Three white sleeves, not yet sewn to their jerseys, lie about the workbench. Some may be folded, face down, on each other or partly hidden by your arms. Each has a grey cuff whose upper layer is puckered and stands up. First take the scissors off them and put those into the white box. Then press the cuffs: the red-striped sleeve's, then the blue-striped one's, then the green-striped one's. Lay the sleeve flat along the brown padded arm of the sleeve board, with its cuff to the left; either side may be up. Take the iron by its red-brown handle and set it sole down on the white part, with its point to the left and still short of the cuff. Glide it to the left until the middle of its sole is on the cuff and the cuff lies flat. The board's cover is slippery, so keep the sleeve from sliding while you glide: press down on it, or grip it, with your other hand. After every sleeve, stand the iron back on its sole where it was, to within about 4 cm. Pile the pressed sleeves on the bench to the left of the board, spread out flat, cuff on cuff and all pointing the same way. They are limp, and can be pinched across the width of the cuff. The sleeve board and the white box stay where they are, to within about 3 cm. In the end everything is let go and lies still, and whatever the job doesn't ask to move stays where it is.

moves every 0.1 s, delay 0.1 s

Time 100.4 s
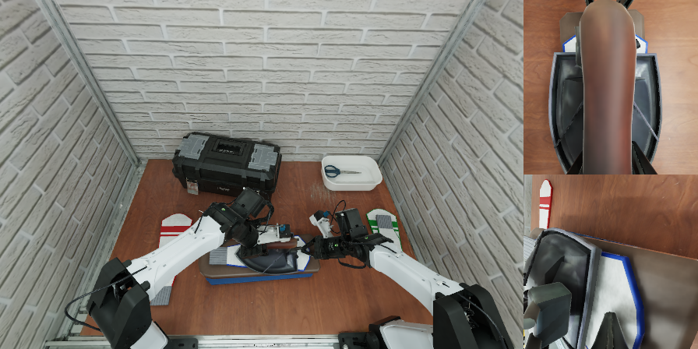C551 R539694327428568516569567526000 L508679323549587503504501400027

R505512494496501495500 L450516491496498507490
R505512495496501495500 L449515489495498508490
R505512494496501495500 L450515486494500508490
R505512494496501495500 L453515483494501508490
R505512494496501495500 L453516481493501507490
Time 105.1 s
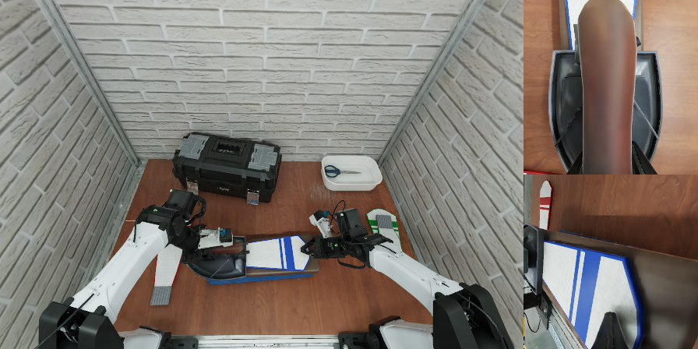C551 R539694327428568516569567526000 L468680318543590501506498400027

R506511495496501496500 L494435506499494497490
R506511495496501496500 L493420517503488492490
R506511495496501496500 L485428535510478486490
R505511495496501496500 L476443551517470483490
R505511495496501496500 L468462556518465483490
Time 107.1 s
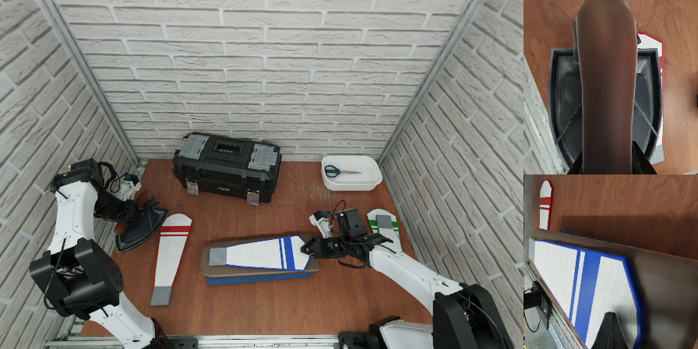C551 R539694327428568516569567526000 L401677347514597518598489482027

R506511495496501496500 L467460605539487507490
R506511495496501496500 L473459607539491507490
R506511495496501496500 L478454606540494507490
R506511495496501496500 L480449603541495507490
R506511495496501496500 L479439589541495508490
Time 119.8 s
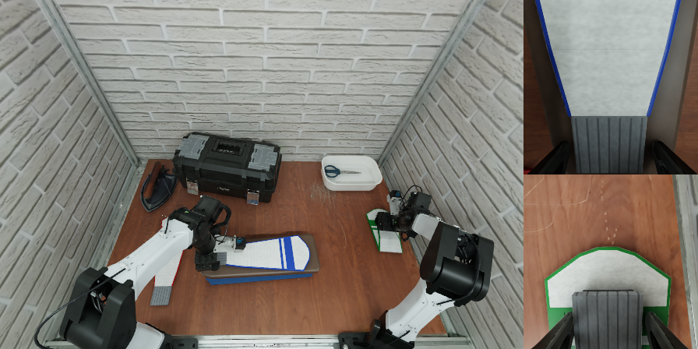C551 R628712364503587548600500495064 L469695322518598501506500400069

R498504501500499500493 L501501502500500500493
R499503501500499500493 L500501501500500500493
R499502499499499500493 L500501501500500500493
R499503499499500500493 L500501501500500500493
R499502499499500500495 L500501501500500500493
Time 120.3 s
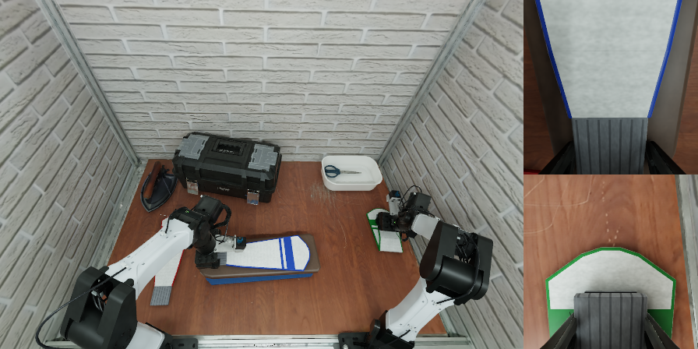C551 R628713364503587549600500495056 L469695322519598501506500400057

R500502498499500500495 L499501500500500500493
R500502498499500500506 L499501500500500500495
R500502498 L499501500500500500495
R500495499 L499494500499500500506
R500488498 L499487499
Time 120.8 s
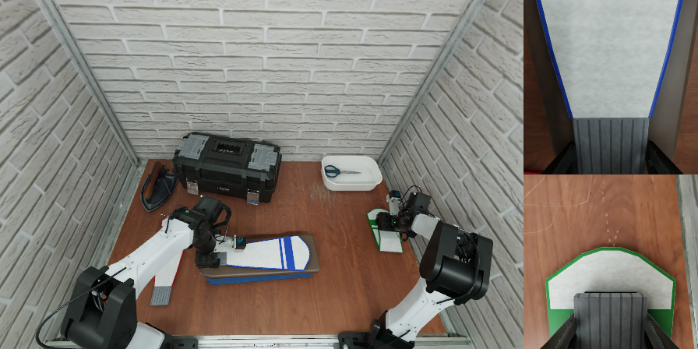C551 R628713364503587549600500495056 L469695322519598501506500400056

R500481498 L500480500
R500475498 L499474500
R500475499 L499477500
R500476501 L499483498
R501476503503501499500 L498488497
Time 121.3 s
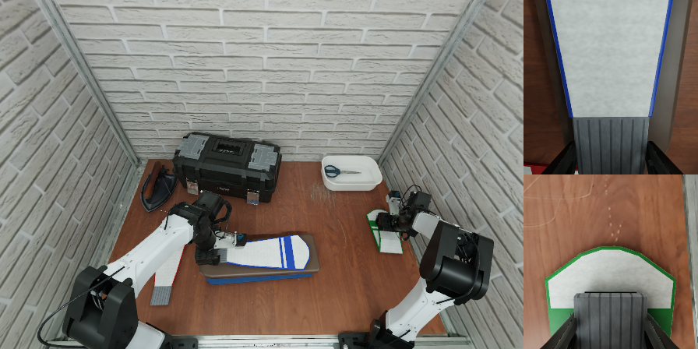C551 R627713363501589546600501496056 L470691323518598500505499400056

R502476504504501499500 L498489497
R503476505504501499500 L499489498
R502477505504501499500 L499489499
R502478507504501498500 L500490499
R502485506504500499500 L500492500
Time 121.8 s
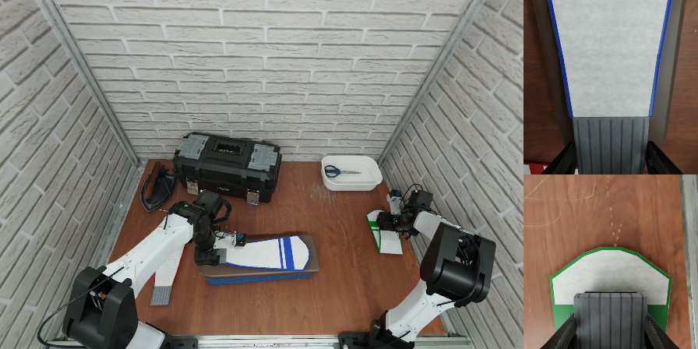C551 R627709363501589547600500496056 L469690322518598499505498400056

R502493504 L500494500
L500496500
hold
hold
hold
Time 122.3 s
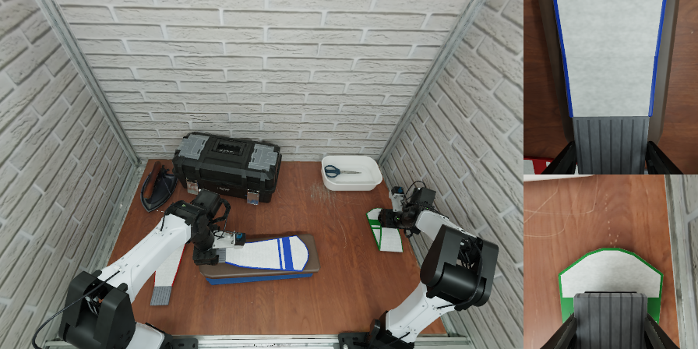C551 R628707364502588548600500496056 L469688322519598500505499400056

hold
R499488501 L499487501
R499474501 L498474501501498499500
R498450501505498500500 L489454505501490496500
R496431500509496499500 L480442506501482492500
R494419498511494499500 L472435506500475490500
R493418497511493500500 L471434504499472488500
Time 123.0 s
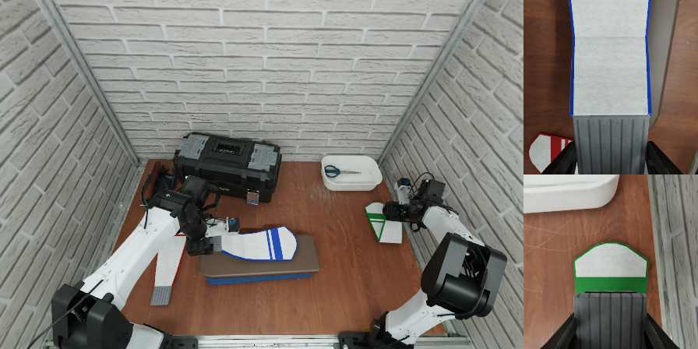C551 R628691366502584554600499497056 L465673327524597508517504401056

R492421496510492501500 L473438504498471488500
R490426494509491502500 L475443505498471487500
R488427494508491502500 L479456511498470488500
R487426494509490502500 L482468519498470488500
R477430488509485502500 L486483530498469489500
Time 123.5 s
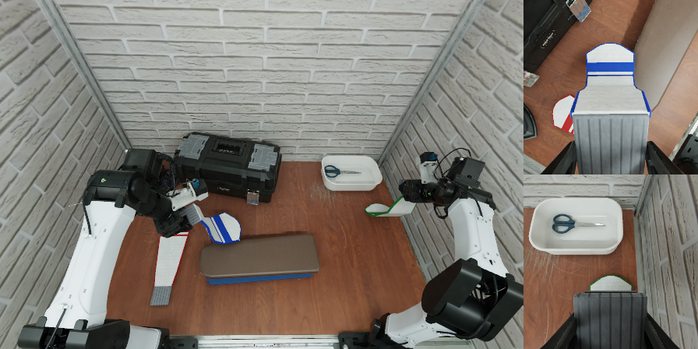C551 R627653368498571570600498505056 L451644332532590528557506418056

R468436481509480502500 L488491539499468490500
R454460471506473503500 L489497547502467491500
R443478465504468503500 L489498555505465492500
R437496461502465503500 L487500561508464494500
R434503460501463503500 L484500566509463496500
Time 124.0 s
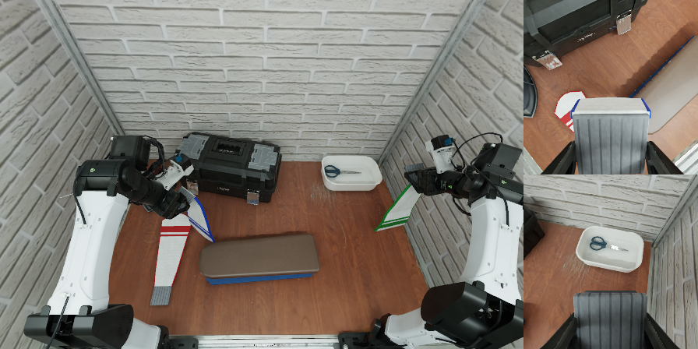C551 R613633360476563574595497532056 L447641344528587539584498445056

R434508460501462503500 L483500569511462497500
R433508460501462503500 L482499570512462498500
R431508459501461504500 L476501568513463499500
R431506457501461505500 L471500565513464500500
R432506457501462505500 L459503552512471501500
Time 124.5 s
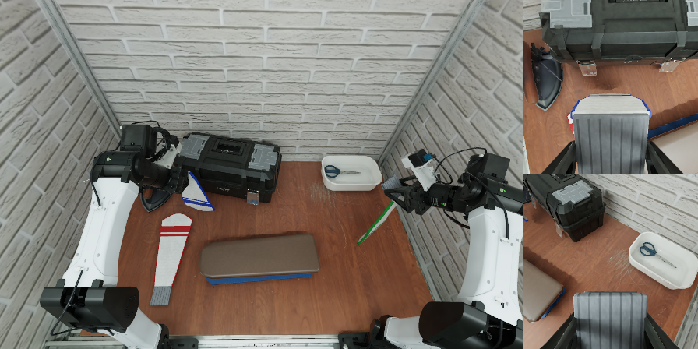C551 R593634348449561561575497566056 L441643361512584553598498481056

R432506456500462506500 L449504540510478502500
R429511459499463504500 L445507524508486502500
R426515462498464503500 L446513515505492503500
R424523468496465499500 L468519503501497503500
R425528475496468496500 L487516494500501502500
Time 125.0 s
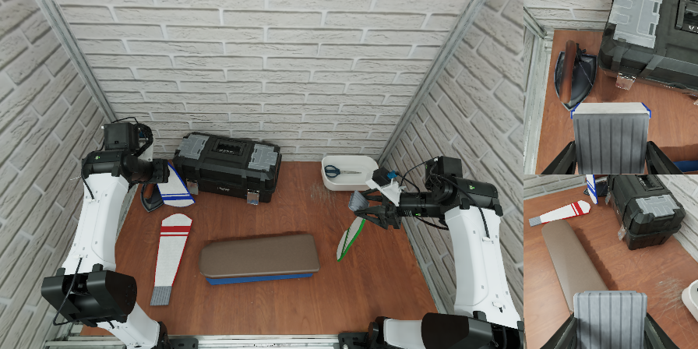C551 R561637334424560526531498595056 L421648368498582557600498506056

R427533482496471493500 L500512488500502502500
R431538489497475491500 L504508484501502502500
R433544496497482489500 L505514481499502502500
R434549500497487487500 L505522480497502502500
R435551502498494486500 L504532475495502502500
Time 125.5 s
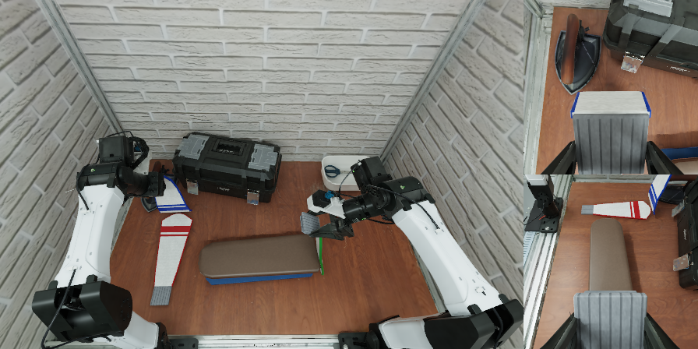C551 R530648325426567494491498600056 L422654358499586551600498505056

R435552505499500485500 L503537471493502502500
R436554506500504485500 L502542461492501502500
R435555507501505485500 L501544454491501503500
R435555508501506485500 L500548447490501503500
R435553508502506485500 L497549445489501503500
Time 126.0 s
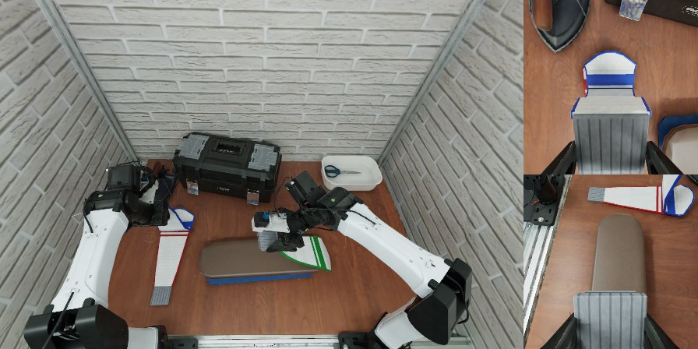C551 R506665321438578489484501599056 L425669340502593538600497504056

R440543509503506489500 L496551444489501503500
R446535508504506492500 L495553444488501503500
R452532507503505494500 L496551448490501504500
R453532505502504494500 L495547453492501504500
R459531503502503495500 L495544460495502504500
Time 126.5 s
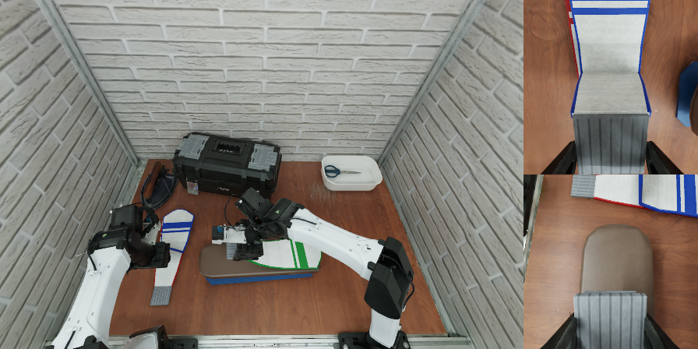C551 R481680322448585492487501599056 L426690312503598519600496505056

R467531502501503496500 L494542464498502505500
R478529501501503497500 L494540470500502505500
R484527503501502497500 L494537474500501505500
R487528502 L493531484501501504500
R487529501 L493527490501502504500
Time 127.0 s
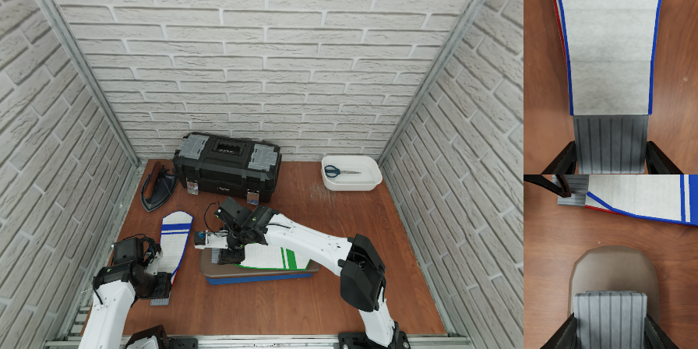C551 R472688322450587494489501599056 L427704298503599517600496505056

R490524501 L494526494501502504500
R493520500 L495525495501502503500
R496516500 L496519498500501503500
R497514499 L496512500500501503500
R498514499 L496508501500501503500
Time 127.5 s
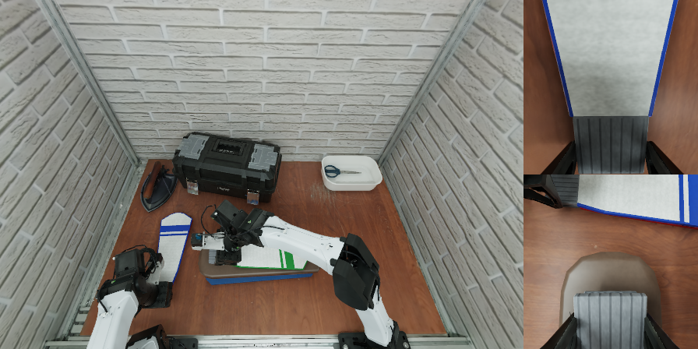C551 R470690322450586495489500599056 L426710296502598517600497504056

R498515499 L496508500
R499514499 L497508499
R500509499 L497508499
R501504499 L497506499
R502502500 L497504499
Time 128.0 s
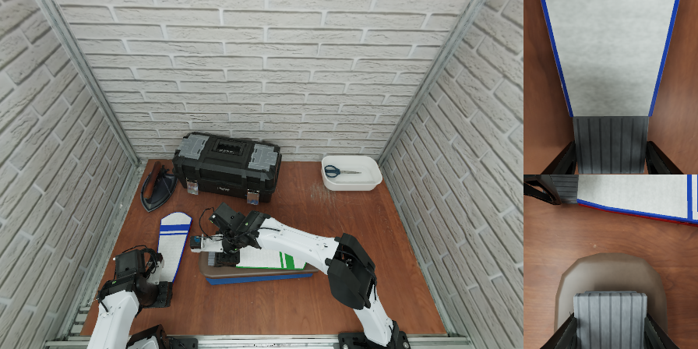C551 R469694322452587495489500599056 L426711296501598518600498504056

R502501500 L498502499
R502501499
R502501499
R502501500
R502501499
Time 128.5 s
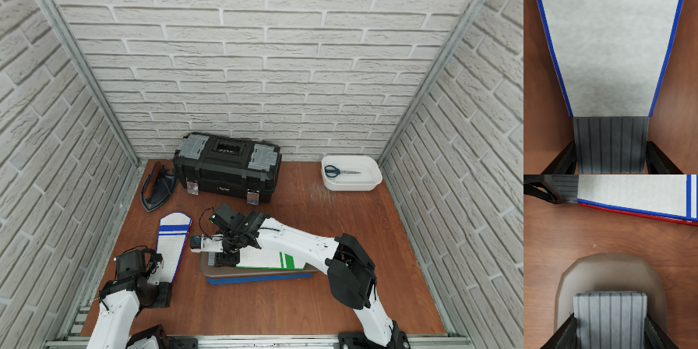C551 R469694322452587495489500599056 L425712296499598517600500504056

R502501499
hold
hold
hold
hold
R500499500500500501524 L501500500500500500526
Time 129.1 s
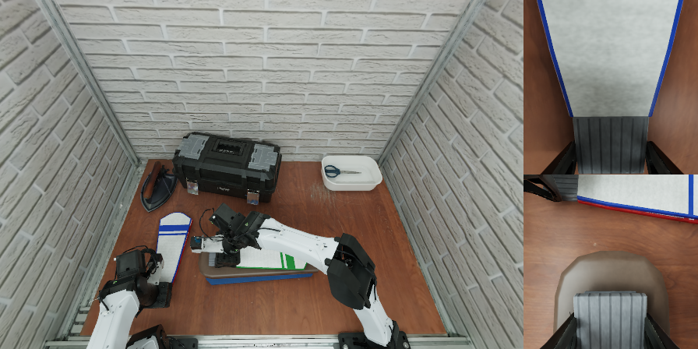C551 R470694322452588495489500599056 L425712296499598517600500504056

R500499500500500501524 L501500499500500499526
R499498500500500501515 L501500499500500499516
R498495501
R498495501
R498495501
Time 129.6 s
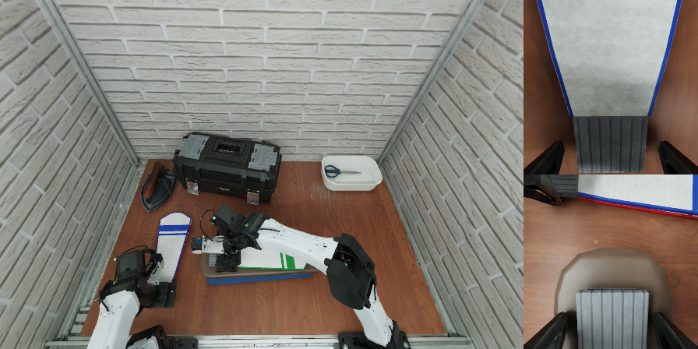C551 R470695321453588494489501599079 L425712296499598518600500504081

R498484501 L501488500
R499473501 L501477500
R507465501498504500500 L497466511502501500500
R516463501496508499500 L493459522503501500500
R536475500491516497495 L487464542505502500500
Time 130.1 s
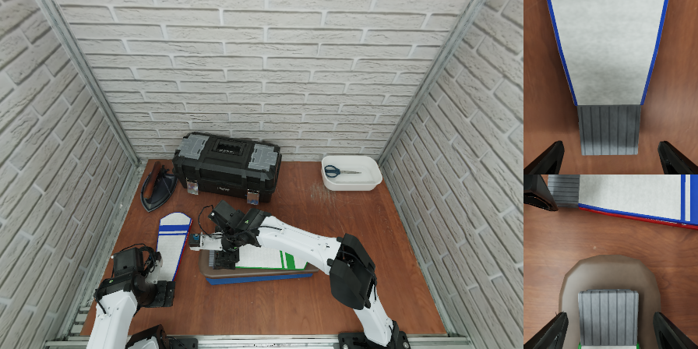C551 R470690322452587495490500600079 L425706297499598518600500504081

R548482501487522496495 L482470556505502500500
R558490504484526496493 L478475567506502499500
R558495504482528497493 L475473577510503501500
R555498502481529498493 L473469582514503501500
R553497499481529500493 L472468584515503502500
